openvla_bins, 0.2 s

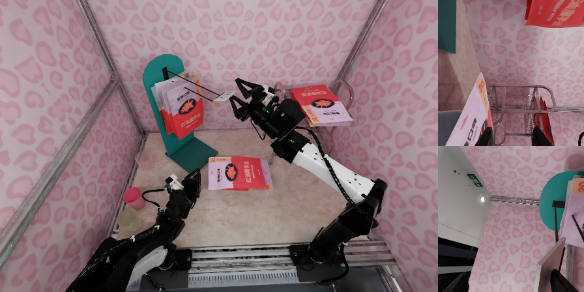R 54 -181 591, -67 -72 18, -24 43 87, 69. L -92 120 799, 27 -70 65, -1 -68 -73, 35. Camera 870, 0 -66 -75

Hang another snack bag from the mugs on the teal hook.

128 128 128 128 128 128 186 129 128 128 127 127 128 99
